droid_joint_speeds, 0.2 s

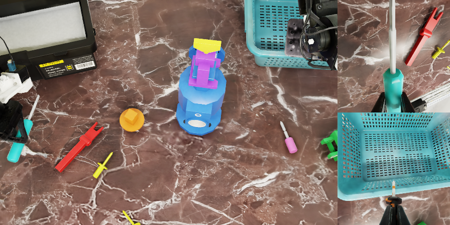R joints 11 103 91 -47 19 14, 457 -270 184, 53 -22 -82, -18 -97 14, 9. L joints 7 104 80 -76 13 24, 294 304 103, -14 -25 -96, -25 -93 28, 21. Camera 7 -2 857, 41 1 -91, 0 -100 -1

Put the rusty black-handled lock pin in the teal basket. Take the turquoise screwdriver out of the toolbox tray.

[-0.52, 0.62, 0.46, 0.14, -0.52, -0.38, 1.00, -0.14, 0.37, -0.07, 0.25, -0.31, 0.89, 1.00]
